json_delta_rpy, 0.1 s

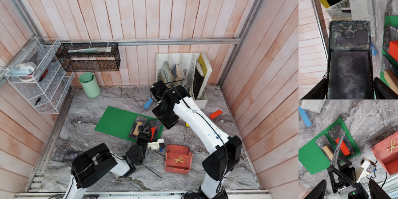R 320 -143 230, 20 7 -98, -80 -56 -21, 66. L 352 -65 116, 93 -36 2, 9 17 -98, 75. Camera -77 -55 889, 63 -4 -78, -9 -100 -2

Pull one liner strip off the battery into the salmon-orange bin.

{"right": {"position": {"x": 0.3, "y": 0.0, "z": -4.5}, "rotation": {"roll": -0.3, "pitch": 0.5, "yaw": 0.0}, "grip": 0.74}, "left": {"position": {"x": 0.2, "y": 1.0, "z": 0.5}, "rotation": {"roll": -0.1, "pitch": 0.1, "yaw": 0.1}, "grip": 0.64}}
